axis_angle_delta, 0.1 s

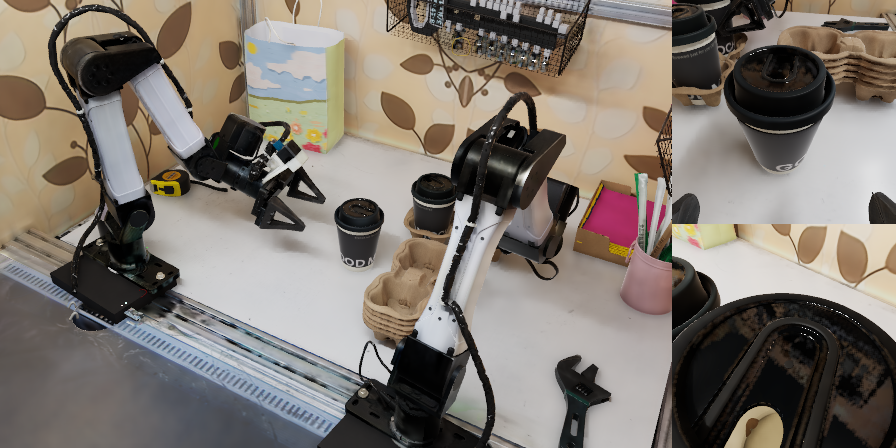R 454 -189 81, 59 72 -36, 77 -64 0, 76. L 247 84 96, 26 -90 -35, -96 -28 1, 92. Camera -533 -560 763, 66 49 -57, 60 -80 0

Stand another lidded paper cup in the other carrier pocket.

right position: -0.3 0.3 -1.5; rotation: 0.56 0.40 0.73 2.0; gripper: 7.5
left position: 0.0 0.0 0.0; rotation: 0.78 -0.62 0.11 0.1; gripper: 9.2
